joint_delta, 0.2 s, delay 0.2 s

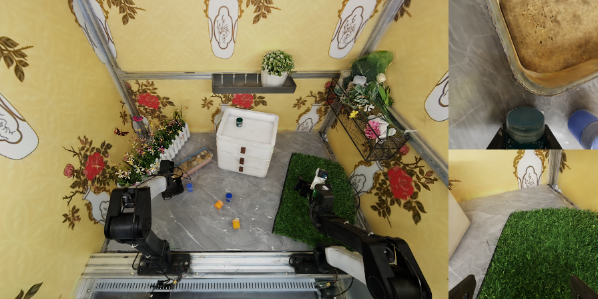R joints 4 64 9 34 16 12, 319 -331 114, 92 -21 -34, -25 -96 -9, 93. L joints 1 92 45 -23 2 -19, 321 309 24, 33 -2 -94, 33 -94 14, 32. Camera -129 59 875, 65 1 -76, 0 -100 -1

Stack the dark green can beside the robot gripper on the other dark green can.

L510476477496504510468
